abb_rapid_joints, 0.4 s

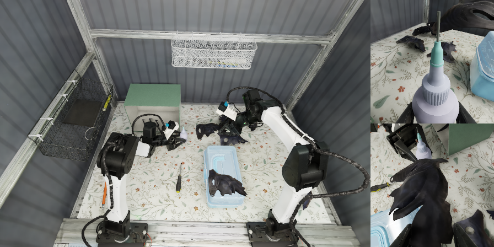R joints 10 107 96 -59 -38 -46, 396 -126 200, 15 67 -73, 91 -38 -17, 46. L joints -13 120 55 43 57 12, 421 63 90, 30 -93 -22, -94 -33 12, 43. Camera -114 58 877, 62 -1 -78, -1 -100 1
T_ROB_R: MoveAbsJ [9.5,107.2,96.3,-58.8,-38.3,-46.1], vmax, fine, tool0;
T_ROB_R: g_MoveTo 45.5;
T_ROB_L: MoveAbsJ [-13.0,120.2,55.1,42.5,56.6,12.2], vmax, fine, tool0;
T_ROB_L: g_MoveTo 43.4;

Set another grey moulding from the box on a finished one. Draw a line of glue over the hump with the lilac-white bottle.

T_ROB_R: MoveAbsJ [7.4,121.8,102.1,-53.2,-59.3,-62.0], vmax, fine, tool0;
T_ROB_R: g_MoveTo 34.6;
T_ROB_L: MoveAbsJ [-13.9,128.3,53.5,55.5,54.1,16.2], vmax, fine, tool0;
T_ROB_L: g_MoveTo 37.6;
